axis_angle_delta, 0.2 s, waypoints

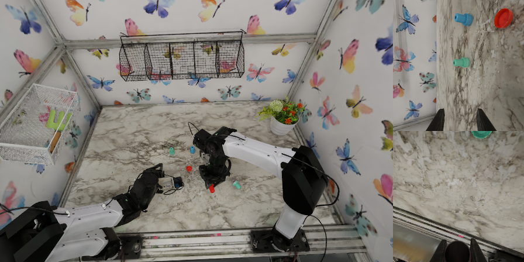R 183 -62 109, -24 16 -96, 25 -94 -22, 25. L 264 139 92, 87 -22 -44, -46 -6 -89, 37. Camera -101 -6 808, 62 -1 -78, -4 -100 -1

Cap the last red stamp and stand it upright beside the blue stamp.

right position: -0.1 0.7 0.5; rotation: -0.01 0.65 -0.76 5.2; gripper: 0.0
left position: 0.0 0.3 2.7; rotation: -0.42 -0.90 0.13 7.2; gripper: 3.7
